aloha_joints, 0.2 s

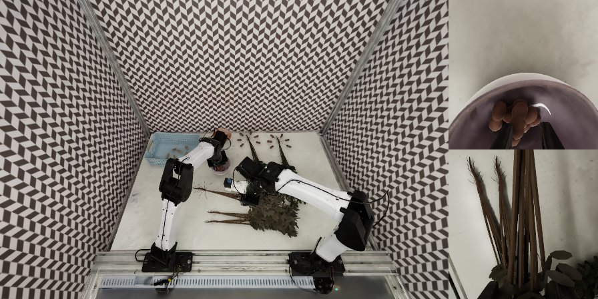R joints 50 94 80 -59 -7 -25, 214 -16 149, 7 29 -95, 97 -25 0, 50. L joints -25 128 105 -51 0 -41, 456 99 50, 24 -11 -96, 26 -95 18, 26. Camera -115 55 888, 63 2 -78, 0 -100 -2
[-0.433, 2.241, 1.836, -0.883, -0.004, -0.712, 0.28, 0.876, 1.640, 1.390, -1.034, -0.124, -0.435, 0.53]

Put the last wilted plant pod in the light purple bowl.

[-0.432, 2.177, 1.823, -0.911, -0.015, -0.631, 0.28, 0.886, 1.521, 1.257, -1.077, -0.136, -0.563, 0.50]
